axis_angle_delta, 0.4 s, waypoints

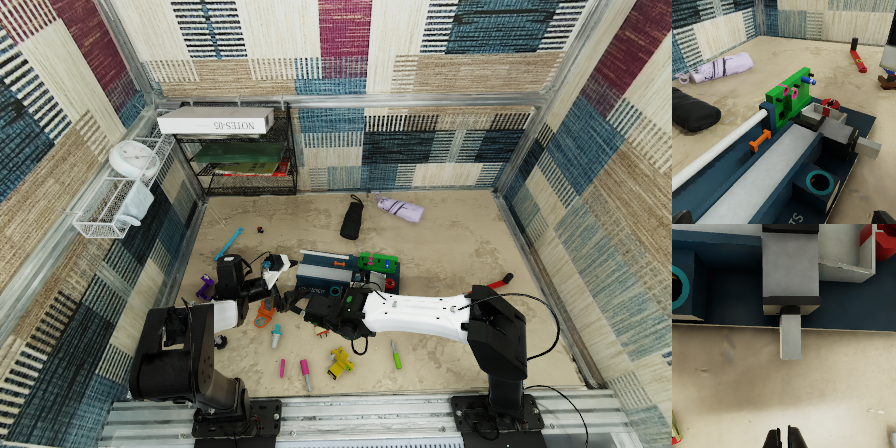R 213 14 77, 45 -13 -88, -16 -98 7, 6. L 309 168 125, 39 -89 -22, -92 -40 -2, 89. Camera -109 69 863, 63 0 -78, -2 -100 -1

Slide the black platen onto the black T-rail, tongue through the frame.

right position: 0.0 0.4 -1.9; rotation: 0.23 -0.97 -0.07 12.7; gripper: 0.0
left position: 0.0 0.0 0.0; rotation: -0.14 -0.54 -0.83 0.1
